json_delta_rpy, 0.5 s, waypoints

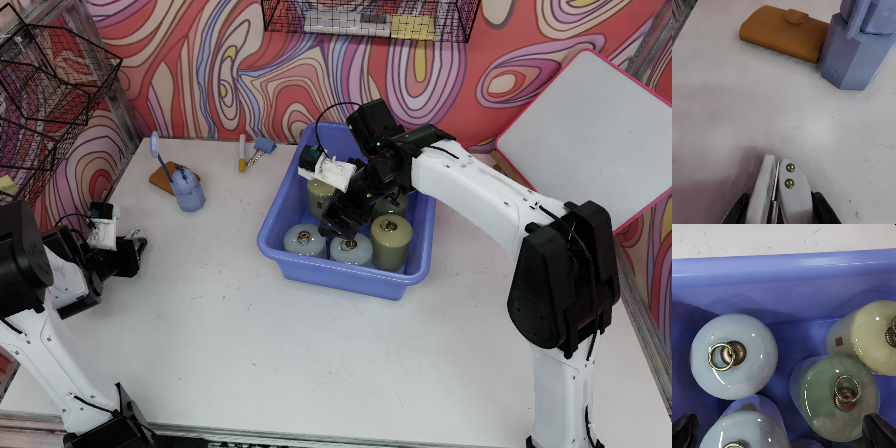R 393 29 158, 25 51 -82, 95 -29 10, 94. L 393 452 20, 88 -9 -47, -8 -100 6, 31. Camera -123 -3 736, 64 4 -77, 6 -100 0

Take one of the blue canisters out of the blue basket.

{"right": {"position": {"x": -9.6, "y": 57.9, "z": -10.5}, "rotation": {"roll": -3.2, "pitch": 7.1, "yaw": 14.4}}, "left": {"position": {"x": -25.1, "y": -55.9, "z": 49.5}, "rotation": {"roll": 1.8, "pitch": -3.8, "yaw": -8.4}, "grip": 0.00}}
